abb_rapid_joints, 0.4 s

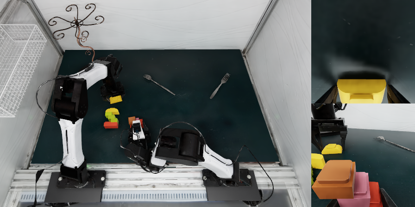R joints 78 134 52 59 68 19, 243 76 37, 98 14 -14, 15 -99 2, 46. L joints -13 128 96 -58 0 -30, 409 207 17, -1 -1 -100, 29 -96 1, 72. Camera -115 -15 861, 50 1 -87, -1 -100 -1
T_ROB_R: MoveAbsJ [77.7,133.9,52.2,59.4,67.9,19.5], vmax, fine, tool0;
T_ROB_R: g_MoveTo 46.5;
T_ROB_L: MoveAbsJ [-13.3,128.2,95.8,-57.8,0.4,-30.4], vmax, fine, tool0;
T_ROB_L: g_MoveTo 72.1;

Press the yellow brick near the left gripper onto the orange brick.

T_ROB_R: g_MoveTo 41.6;
T_ROB_L: MoveAbsJ [-13.3,128.2,95.8,-57.7,0.4,-30.2], vmax, fine, tool0;
T_ROB_L: g_MoveTo 27.4;
